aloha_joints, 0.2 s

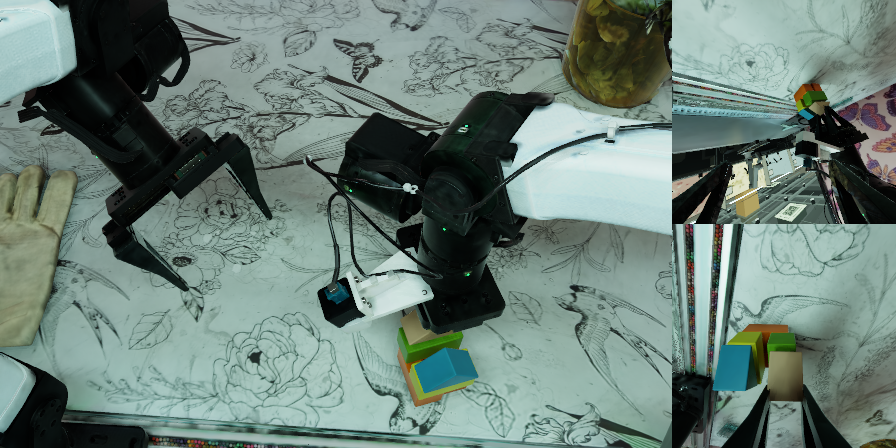R joints 59 92 66 -65 1 -52, 143 -74 96, 0 -2 -100, 94 34 -1, 29. L joints -19 84 67 -84 42 -52, 158 131 180, -35 -60 -72, 66 -70 26, 95. Camera -158 12 701, 55 3 -83, 6 -100 1
[-0.336, 1.468, 1.169, -1.465, 0.735, -0.910, 0.99, 1.024, 1.606, 1.158, -1.139, 0.016, -0.901, 0.30]

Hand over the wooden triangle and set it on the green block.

[-0.336, 1.468, 1.169, -1.465, 0.735, -0.911, 1.00, 1.026, 1.594, 1.121, -1.104, 0.017, -0.903, 0.00]
